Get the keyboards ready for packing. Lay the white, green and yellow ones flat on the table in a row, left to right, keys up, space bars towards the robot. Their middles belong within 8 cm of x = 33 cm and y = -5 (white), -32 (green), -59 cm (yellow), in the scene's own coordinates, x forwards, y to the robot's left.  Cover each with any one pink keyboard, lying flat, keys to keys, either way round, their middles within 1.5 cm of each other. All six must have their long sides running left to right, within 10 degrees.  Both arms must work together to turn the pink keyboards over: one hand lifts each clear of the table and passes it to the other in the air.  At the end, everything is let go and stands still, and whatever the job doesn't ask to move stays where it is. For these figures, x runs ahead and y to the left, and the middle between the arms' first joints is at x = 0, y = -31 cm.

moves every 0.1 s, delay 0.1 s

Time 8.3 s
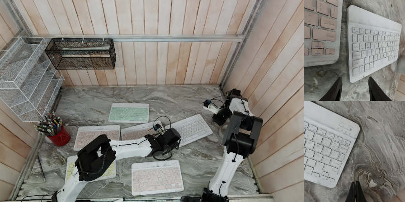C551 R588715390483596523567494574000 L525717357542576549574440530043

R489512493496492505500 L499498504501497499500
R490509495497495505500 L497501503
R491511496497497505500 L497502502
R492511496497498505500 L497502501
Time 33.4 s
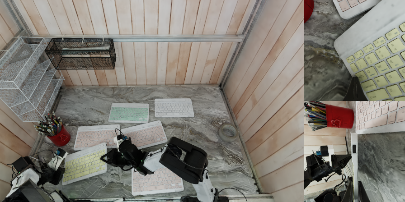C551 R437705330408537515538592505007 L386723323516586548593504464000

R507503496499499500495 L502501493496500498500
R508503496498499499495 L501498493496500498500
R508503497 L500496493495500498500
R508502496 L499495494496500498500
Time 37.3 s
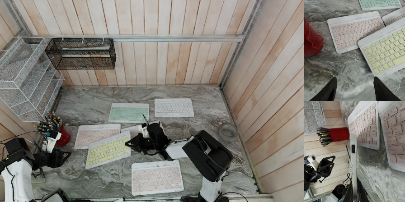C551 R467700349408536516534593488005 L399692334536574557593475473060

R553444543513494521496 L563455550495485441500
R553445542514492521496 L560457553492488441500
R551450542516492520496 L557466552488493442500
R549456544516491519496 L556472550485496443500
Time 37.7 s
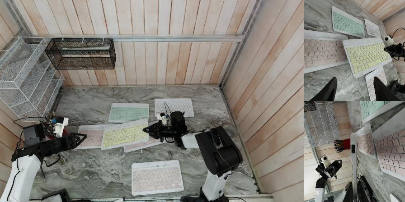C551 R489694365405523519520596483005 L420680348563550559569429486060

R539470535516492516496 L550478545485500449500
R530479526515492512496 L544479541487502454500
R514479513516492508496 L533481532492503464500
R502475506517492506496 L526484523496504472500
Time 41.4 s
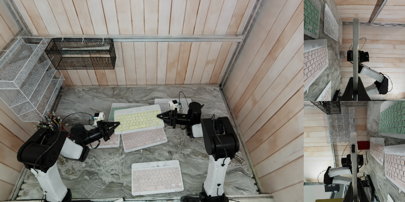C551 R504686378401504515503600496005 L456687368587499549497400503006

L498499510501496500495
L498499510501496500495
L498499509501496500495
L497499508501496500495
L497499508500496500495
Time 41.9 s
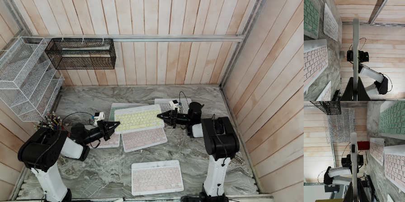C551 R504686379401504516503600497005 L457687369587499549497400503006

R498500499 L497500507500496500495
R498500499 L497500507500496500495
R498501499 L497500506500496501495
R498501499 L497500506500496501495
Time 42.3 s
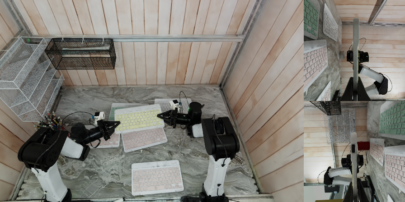C551 R504686379401504516503600497005 L457687369587499549497400503006

R498501498 L497500505500496501495
R498501498500498500520 L497500505500496501495
R498501498500498500520 L497500505500496501495
R498501498500498500515 L497500504500497500495
R501501501 L500495497
R503501502 L501495495502503499495
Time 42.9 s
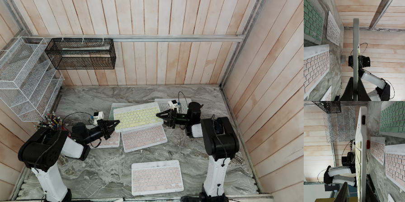C551 R503686378401504514503600497023 L455689372584501554498400504006

R503501502 L502495495502504499495
R516501502 L503495494502504499495
R530500503 L503495494502504499495
R546500503500502500507 L503495495502504499495
R554499503500502500507 L502496495502503499495
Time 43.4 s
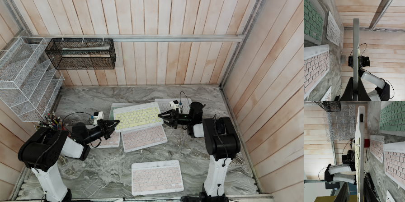C551 R508686377401503513503600497025 L456689372584501554498400504006

R535483505507505497474 L502496496502503499495
R514470506512509495470 L502496497
R499465502521514485489 L501498498
R496467502528520477500
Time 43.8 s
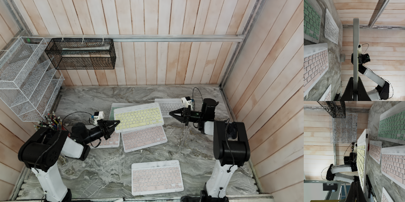C551 R519678379402504520505600507000 L456687371586499552498400502006

R503489490530521464500 L515499510498500501495
R510511480529520454500 L530499521497501503495
R519543460523512444500 L553500532496501506495
R526565444518505437500 L568505536494501509495
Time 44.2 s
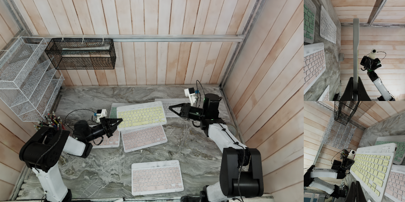C551 R518663374411519541537583541000 L462684373587498548497400500006

R532580431511495435500 L575515532491499513495
R535584423506488436500 L576521527490498516495
R537584420502481440500 L576525518490497518495
R538583417499476444500 L576527511492497520495
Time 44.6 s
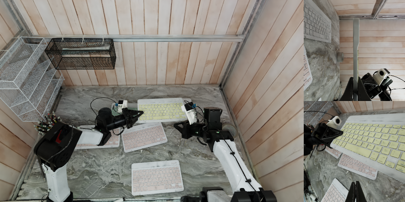C551 R525677356432555548572540557000 L489681381591504542504400501006

R537580422496474452500 L576529500494498521495
R535576426494474458500 L575530492496499522495
R529566440492478467500 L568533484497499522495
R524556451492482474500 L562534479499499522495
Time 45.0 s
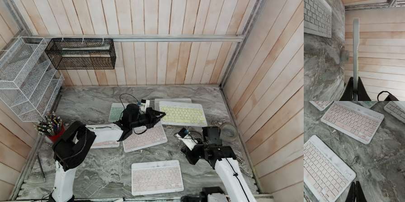C551 R533697334452579537567506574000 L517684379591519538519402503006

R517537468493488483500 L546536481500499519495
R512524480494493489500 L533536485501498517495
R508514488495497493500 L513528495501497513495
R507512489495499495500 L502518504501496509495
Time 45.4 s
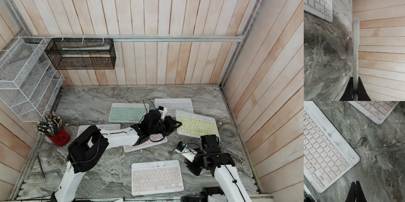C551 R537705327460586530557498582000 L535692369589532533533406502006

R506512489494500496500 L496507509502496505495
R505512489494501496500 L497501510503496503495
R504510490494501497500 L498499509502497502495
R503506493496501498500 L498499508502497502495
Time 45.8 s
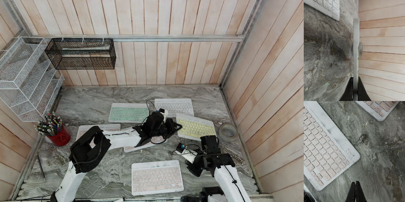C551 R538707325462588529556497583000 L535696369587536534537407503006

R501503497 L499499507502498502495
R500501499 L498502505
L498503503
L498504501
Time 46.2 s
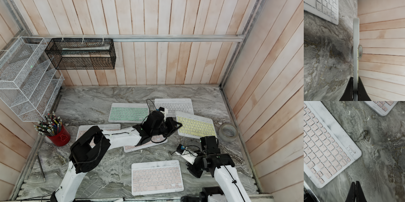C551 R539708324464589527556498583000 L535695370586536537538408502006

L500503500
hold
hold
L501498499
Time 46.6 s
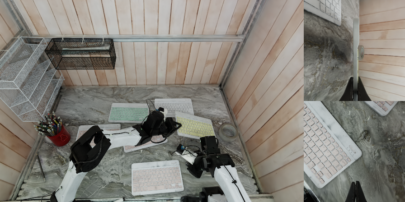C551 R539708324464589527556498582000 L534696371585538537540408502006

L501497499
L501498499
L501498499
L501498499
L501498499
L501498499
L500498499
L500498500
L500498500
hold
L500498500
L500509500
L500520500
L500524500
L499527499
L498521497498500501527
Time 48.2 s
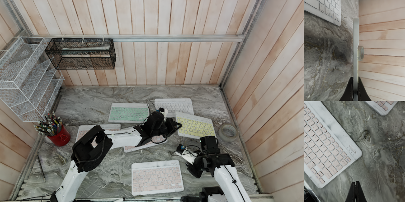C551 R539708324464589527557498582000 L535697371585536538538408501006

L499512497499500501527
L494515497499500508520
L489524496498500517500
L482537496497500524500
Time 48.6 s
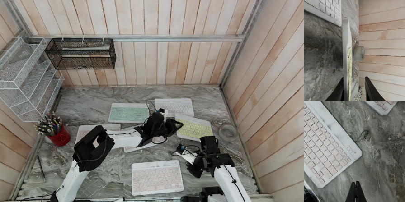C551 R539708324464589527557498582000 L535700372585536538539408500031

L476544496497500528500
L472547495497500523500
L471547494497500518500
L475539494497500512500
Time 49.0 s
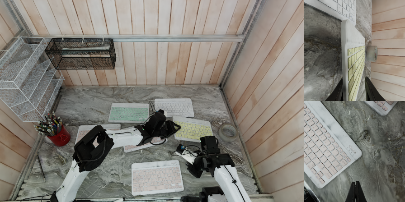C551 R539708324464589527557498582000 L533706371579549537553415500032

L471536495496499510500
L471528496497499508500
L472522496498499506500
L476514497498500504500
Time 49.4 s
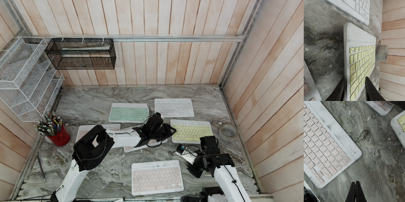C551 R539708324464589527557498582000 L526714371575555537559419502032

L479498497499500506500
L481487496499500508500
L483489493498501508500
L485498492497501508500
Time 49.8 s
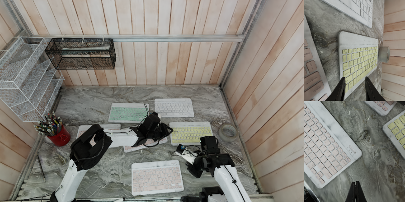C551 R539708324463589527557498582000 L523712372574556538560420501032

L486509493496500508500
L486515493495500508500
L487513494496500507500
L488512494496500507500
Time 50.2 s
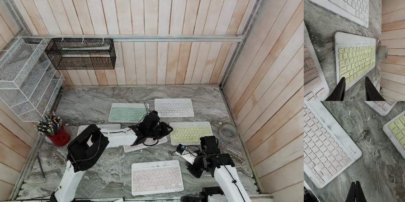C551 R539708324463589527557498582000 L522710371573556538561421500032

L489510495496499506500
L491508495497499505500
L493505497498499503500
L495503498
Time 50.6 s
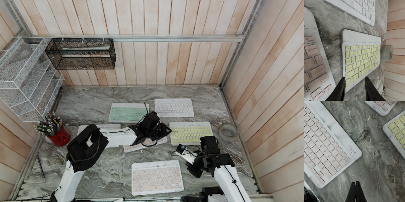C551 R539708324463589527557498582000 L520712370571561536565424502032

L497503499
L498503499
hold
hold
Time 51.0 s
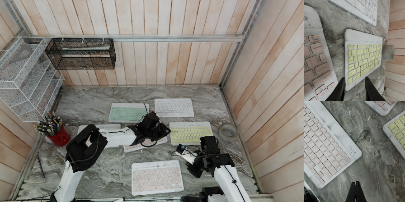C551 R539708324463589527557498582000 L519713370570562536566425503032

hold
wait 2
R494499517 L485497495500499501510
R488498534 L469494491500497502510
R480498559501500501500 L448491485499495504506
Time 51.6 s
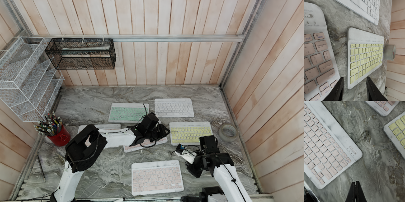C551 R538709325463590524555500583000 L516714368569564536567426504038

R476495580504502502500 L438485486501493504500
R474497592507503502500 L432486484501492505500
R473500594508503502500 L430492482500492506500
R474506589508503502500 L430500480498493507500
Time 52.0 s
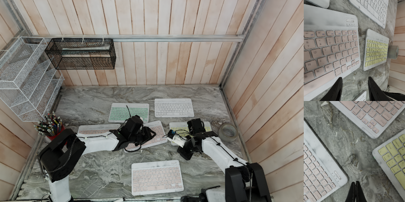C551 R529711345461590519554506584000 L495709362563567540569429510041

R476513581507503501500 L429507478497493508500
R482519562505503501500 L432515478496494508500
R487521547505502500500 L435521478496495508500
R494513529504502500500 L450525482496497507500
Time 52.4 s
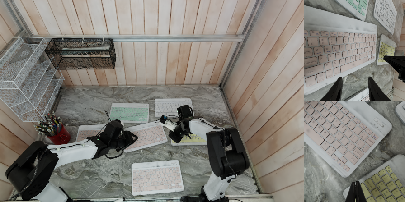C551 R521717368460589522554504584000 L471709356555570545572433518041

R498505518504502500500 L463527485496498506500
R500498512503502499500 L483519491497501503500
R501497510503502499500 L494511495
R501498508 L502502500
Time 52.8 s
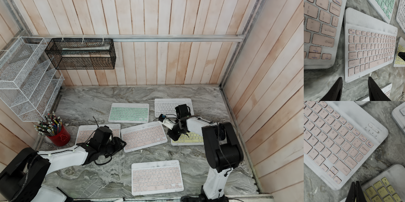C551 R520720372459588523554503584000 L458716351547576545575439524041

R502499507 L504501500
R502499506 L504501499
R502500504 L504502499
R502501502 L503502499
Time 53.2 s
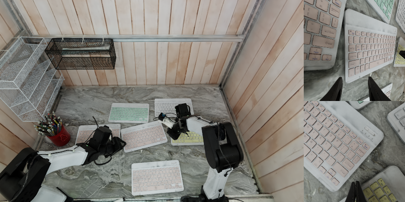C551 R520719373460588526555501583000 L458715352548575545575438522041

R501502500 L502502499
R501502499 L501503499
L500504499
L500504500
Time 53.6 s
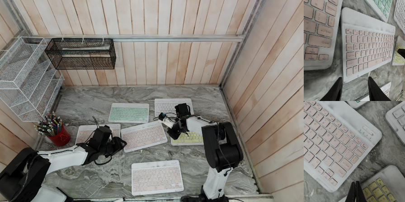C551 R520720374461588526556501583000 L459715352550574545575437521041

L500503500
hold
hold
hold
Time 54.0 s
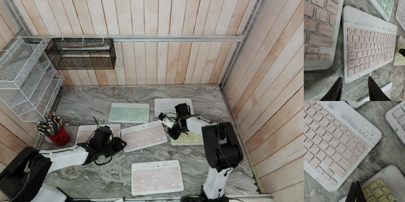C551 R520720374461588526556500583000 L459716351549575544575438522041

R498506500 L498506502
R496511501 L496512504
R496514501 L496515503
R498514500 L498515501
R500512498 L498512497
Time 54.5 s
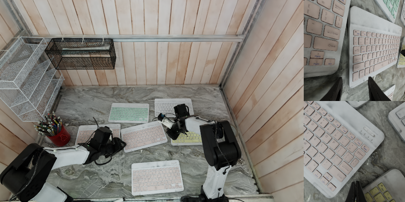C551 R519722375460588526555500583000 L458720352548576544575439523041

R501511497 L497510495
R502511494 L495514491
R502510493 L493519488
R502509493 L496521489497500503500
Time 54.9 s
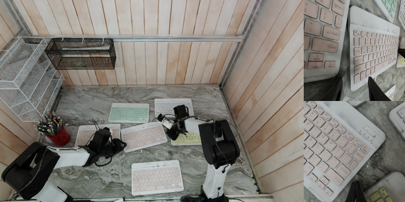C551 R519724375460588527555500583000 L458720353551572547574435519041

R501509493 L499524490495500504500
R500509491 L502524489493500505500
R499510490 L503524489492499506500
R499510489497500499500 L505525487491499507500
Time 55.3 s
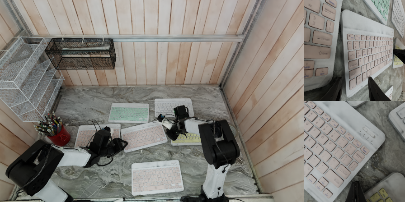C551 R519724375460587528555499583000 L460720355554568550571432516041

R499510488496500499500 L505524487490499507500
R499510487495500499500 L505524487491499500500
R497510485495500499500 L507524486492500494500
R493511482494499500500 L511522485494501489500
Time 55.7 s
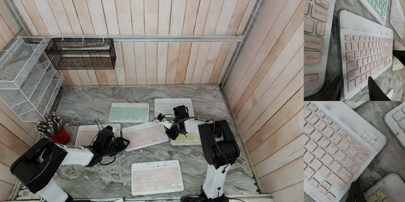C551 R519724377461587531557496582000 L462720357553567552572432515041

R500500500500500500500 L500500500500500500500
L500500500500500500500
R499501498 L494504495497501503500
R499501497 L495504495497501503500
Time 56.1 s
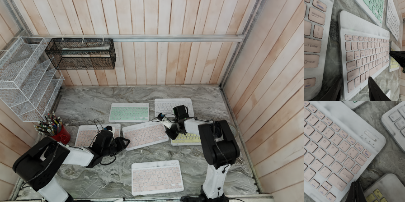C551 R519723377462587532558495582000 L463720357555564554569429514041

R499501497 L496504495497501503500
R498508487495498500500 L495516483490501508500
R497514477491497500500 L493528471483502513500
R496514477491497500500 L496527473485502507500
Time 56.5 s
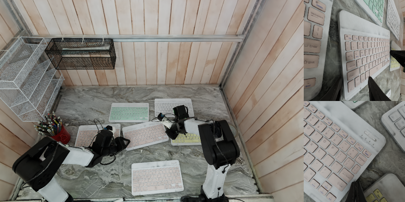C551 R519723377462587532558495582000 L463720357555565553570430514041

R495513477492497500500 L499526475488502499500
R492513476492497500500 L504525476491502493500
R489513475492497500500 L510523477492502488500
R490513475492497500500 L511519479491503488500
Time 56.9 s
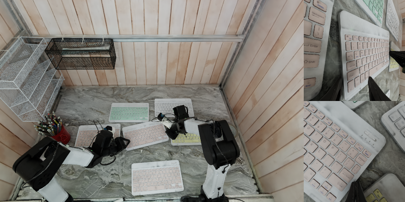C551 R519723377462587532558495582000 L463720357555563555568428514041

R500500500500500500500 L500500500500500500500
L500500500500500500500
L497501498498500504500
L498501497498501503500
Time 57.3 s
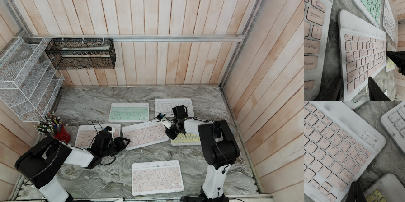C551 R519723378463587533558494581000 L463720358557560556565425513041

L499501496498500503500
R495507487495498501500 L508508487494503496500
R491514475491497502500 L517516478490505490500
R491514475491497501500 L517511483492504487500
